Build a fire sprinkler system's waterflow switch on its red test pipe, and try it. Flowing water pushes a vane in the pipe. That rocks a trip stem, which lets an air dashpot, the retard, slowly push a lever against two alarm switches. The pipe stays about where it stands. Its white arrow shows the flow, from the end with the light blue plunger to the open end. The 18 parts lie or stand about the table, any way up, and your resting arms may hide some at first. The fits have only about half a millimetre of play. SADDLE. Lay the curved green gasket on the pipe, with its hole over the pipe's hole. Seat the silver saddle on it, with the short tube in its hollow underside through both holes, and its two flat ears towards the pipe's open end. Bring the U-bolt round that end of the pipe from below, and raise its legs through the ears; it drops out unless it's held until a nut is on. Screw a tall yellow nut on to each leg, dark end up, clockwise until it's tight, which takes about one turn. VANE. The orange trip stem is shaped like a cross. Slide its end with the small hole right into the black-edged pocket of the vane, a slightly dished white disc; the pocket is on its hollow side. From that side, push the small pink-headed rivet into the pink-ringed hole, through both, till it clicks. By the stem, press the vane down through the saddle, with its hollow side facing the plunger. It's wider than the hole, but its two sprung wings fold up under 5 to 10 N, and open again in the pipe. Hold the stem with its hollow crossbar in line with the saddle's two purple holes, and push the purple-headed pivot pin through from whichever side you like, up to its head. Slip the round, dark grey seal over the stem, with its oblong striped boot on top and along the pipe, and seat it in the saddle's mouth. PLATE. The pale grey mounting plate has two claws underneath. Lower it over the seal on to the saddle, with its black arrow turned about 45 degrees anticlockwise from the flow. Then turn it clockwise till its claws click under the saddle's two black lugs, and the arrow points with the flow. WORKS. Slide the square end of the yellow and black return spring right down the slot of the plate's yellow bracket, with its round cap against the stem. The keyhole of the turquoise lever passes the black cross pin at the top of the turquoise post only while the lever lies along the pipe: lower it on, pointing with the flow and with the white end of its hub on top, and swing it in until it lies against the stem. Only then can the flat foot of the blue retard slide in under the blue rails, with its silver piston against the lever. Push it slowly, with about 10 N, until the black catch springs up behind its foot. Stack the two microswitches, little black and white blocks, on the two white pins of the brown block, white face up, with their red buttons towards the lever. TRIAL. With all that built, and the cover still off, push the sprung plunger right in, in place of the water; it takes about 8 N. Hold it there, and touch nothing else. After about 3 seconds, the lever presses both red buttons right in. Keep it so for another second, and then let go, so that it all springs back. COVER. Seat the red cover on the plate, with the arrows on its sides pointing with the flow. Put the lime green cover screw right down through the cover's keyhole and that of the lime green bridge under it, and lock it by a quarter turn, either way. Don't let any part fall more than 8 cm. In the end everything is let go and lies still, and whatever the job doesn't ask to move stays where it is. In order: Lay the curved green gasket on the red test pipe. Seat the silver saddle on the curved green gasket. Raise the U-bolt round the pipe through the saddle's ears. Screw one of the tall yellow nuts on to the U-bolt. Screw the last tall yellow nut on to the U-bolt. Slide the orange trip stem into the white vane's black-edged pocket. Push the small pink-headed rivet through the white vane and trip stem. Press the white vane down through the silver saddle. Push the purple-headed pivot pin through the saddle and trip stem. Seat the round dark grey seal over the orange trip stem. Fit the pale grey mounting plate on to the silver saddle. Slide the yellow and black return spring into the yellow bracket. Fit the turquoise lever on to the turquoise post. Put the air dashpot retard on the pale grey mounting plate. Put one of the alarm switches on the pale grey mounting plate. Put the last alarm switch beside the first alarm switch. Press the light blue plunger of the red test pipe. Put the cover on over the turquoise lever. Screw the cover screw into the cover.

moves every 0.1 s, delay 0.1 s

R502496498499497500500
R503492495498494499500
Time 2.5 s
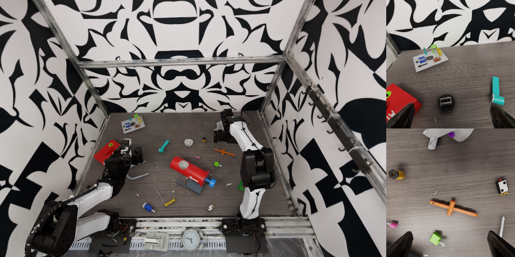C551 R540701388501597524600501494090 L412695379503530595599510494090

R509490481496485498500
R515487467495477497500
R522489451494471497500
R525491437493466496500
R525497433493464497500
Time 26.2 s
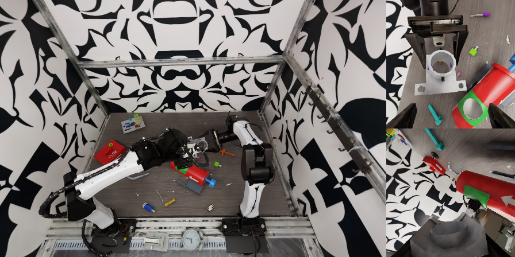C551 R504682369407535487530550419068 L494669354549571550519547414085

R475488470489505499490 L500502500
R479490482496504500490 L500502500
R488493494499504500490
R495496499499503499490
R499495499
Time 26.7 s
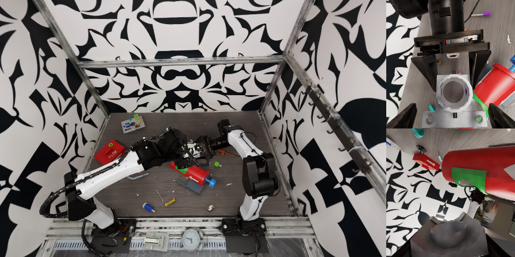C551 R495681359407534485528536411068 L494669355548572550519548414085

R501494497
R501494497
R501494496
R501494496
R501495497
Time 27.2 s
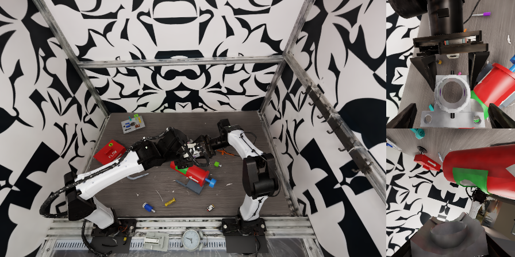C551 R495680359407534486526535410068 L494669355548572550519548414085

R501499498
R500503499
R500505499
R500504499
R501504500
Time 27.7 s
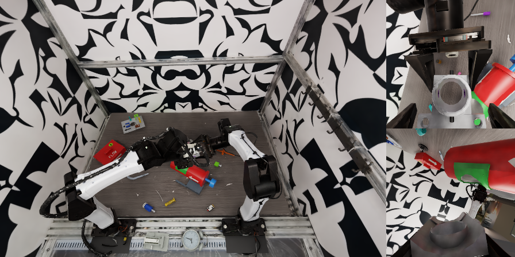C551 R495679359407534487526537411068 L494669355548572550519548414085

R501502501
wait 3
L501503502
L503506504
L506510506501501499500
L507511507
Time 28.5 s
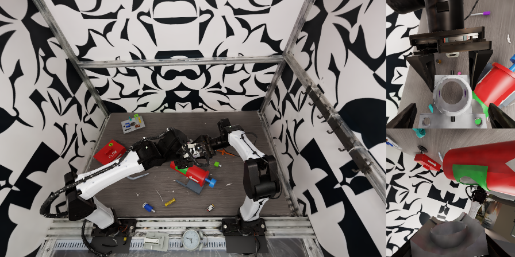C551 R495679359407535487527536411068 L494670355548572550519547414085

L506510506501501498500
L505511506
L505512507
L505513507
L506514507
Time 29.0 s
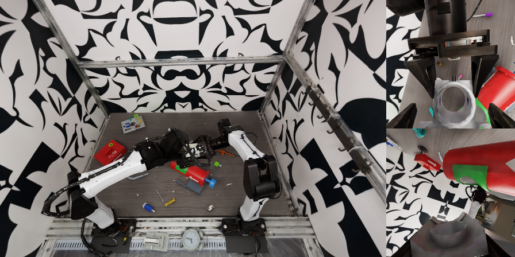C551 R495679359407535487527536411068 L496671357549571551519549415085

L505514506
L504511504
L502509503
L501507502
L501508501
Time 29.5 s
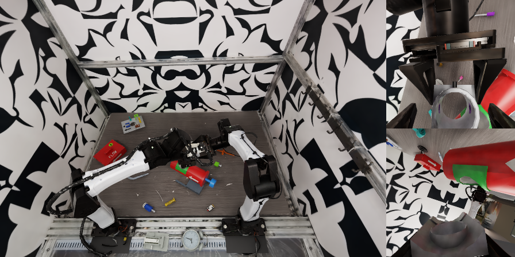C551 R495679359407535487527536411068 L497673358549570552519549415085

L501508501
L501508501
L501507500499501499460
L501504500500500499460
L501501500500500499460
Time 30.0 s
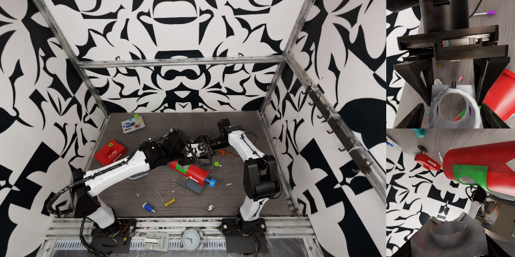C551 R495679359407535487527537411068 L497675359549571551519548415060

L500499500500500499460
L500498500500500499460
L500498500500500499460
hold
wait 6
R500499500500500501516
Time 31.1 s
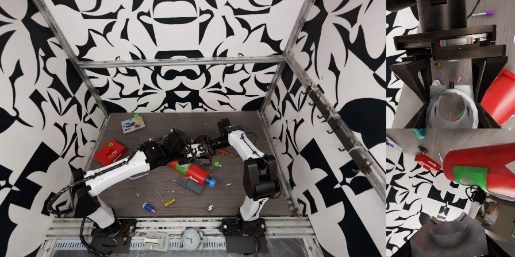C551 R495680359407536487527537411068 L497676359550571550519548414053

R500499500500500501516
R499499500500500501515
L500497500
L500497501
L500497501
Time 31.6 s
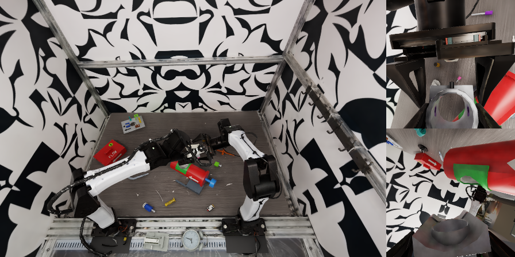C551 R495679359407534487526537411082 L497676358550571550519547414053

R505500501 L500497501
R510498501 L500497501
R515495502 L500497501
R518494503 L500497500
R525493502 L500497500
R529492500 L500497500
R531494498507497495500 L500497500
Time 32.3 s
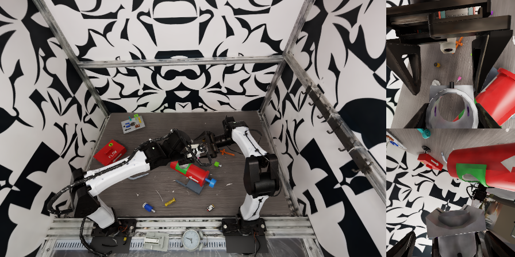C551 R501676361407535488525538411082 L497676358550571550519547414053

R529496495514494490500 L500497500
R534500492524491482500 L498496498499503500490
R542504493531488476500 L496494496497506500490
R550506493535486471500 L490496493492514499490
R554505492538484468500 L485497489487522499490
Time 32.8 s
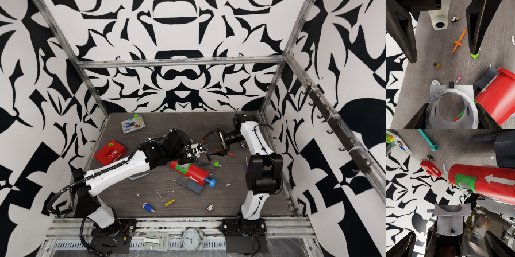C551 R513675363413548493535553422082 L497676359551571548517546413053

R555505492538482465500 L481502485481530498490
R557507492537481464500 L481507480478537498490
R558508495534481462500 L484516475475542498490
R559509497533480460500 L487529472472545499490
R559510498530480457500 L490541469470544500490
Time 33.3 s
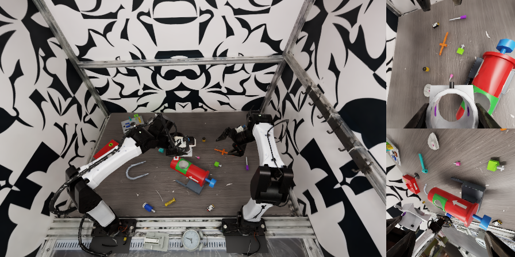C551 R532675362436576507567561458082 L488675360563575518491530405053

R559511499528480456500 L489544467470542500490
R554511500524481456500 L491533466474534498490
R550510502521482457500 L493521468479526497490
R538507503516486464500 L495509470483517497490
R529504505512490471500 L498502475487511497490
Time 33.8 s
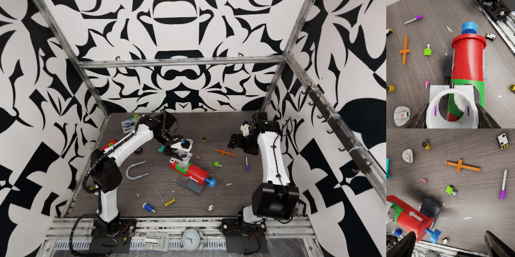C551 R549677360471593523594532491082 L486689356560576477455509411053

R519502505508494480500 L498500479488506498490
R514501504505497486500 L499502483488504499490
R512501502503499490500 L499503484489503499490
R509500501503499492500 L499503485489502500490
R508500501503499494500 L499505487490501500490
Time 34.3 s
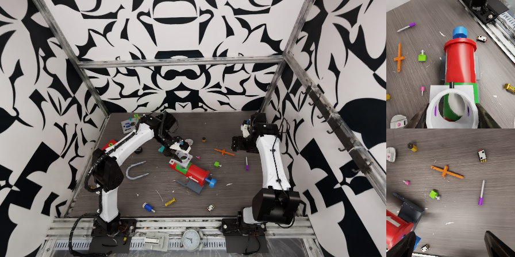C551 R553678361485595528599517498082 L486688353561574471449508414053

R507500501503499494500 L498505490491501501490
R505499500502500496500 L498503493494500501490
R503499501502500497500 L498501496496500501490
L499499499
hold
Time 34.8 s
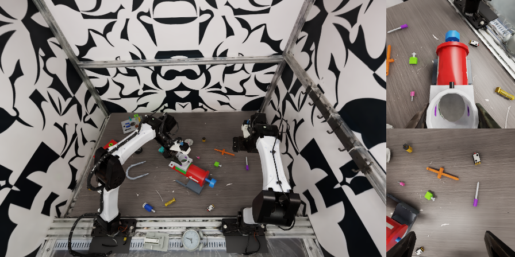C551 R555678361489595530599512500082 L485689350560571464448500414053

hold
hold
hold
hold
hold
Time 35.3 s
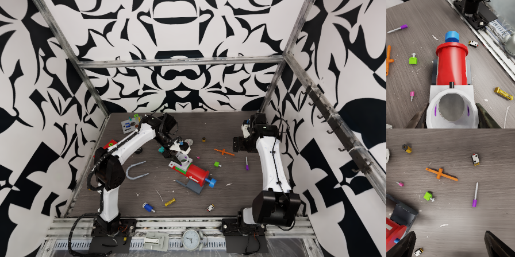C551 R555678361490595530599511500083 L485688350560571464448500414053

hold
L499504501502501500490
L499506501
L498506501
L498506501
L498505500
L499505500
L499505499
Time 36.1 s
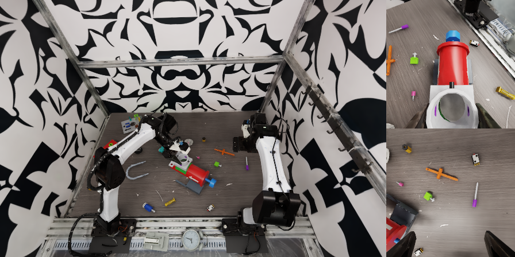C551 R555678361490595530599511500083 L485689351561571465448502415053

L499505499
L499504499
hold
hold
hold
